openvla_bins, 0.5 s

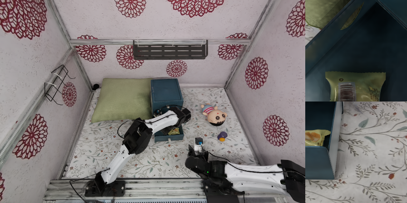R 231 258 818, -6 -39 92, 100 -6 4, 35. L 69 165 937, -32 29 90, 68 -59 43, 54. Camera 885, -1 -64 -77

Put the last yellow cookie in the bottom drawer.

128 128 128 128 128 128 99 112 122 103 124 167 181 146
